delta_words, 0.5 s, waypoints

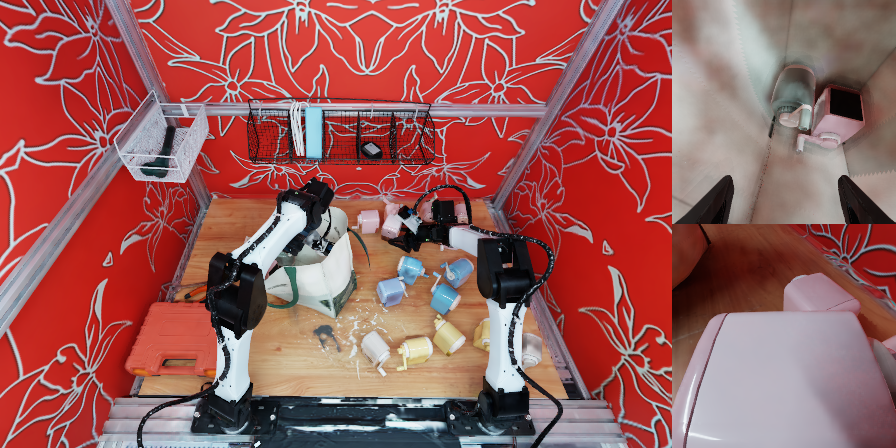R 205 820 663, -78 51 37, 41 -3 91, 63. L -130 712 561, -37 86 35, -39 20 -90, 74. Camera 880, 0 76 65, 100 0 0

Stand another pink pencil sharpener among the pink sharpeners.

R right 3 down 17 near 6 tipnear 3 tipleft 1 close 40 L right 2 down 44 away 3 tipnear 4 cw 1 tipleft 7 close 1
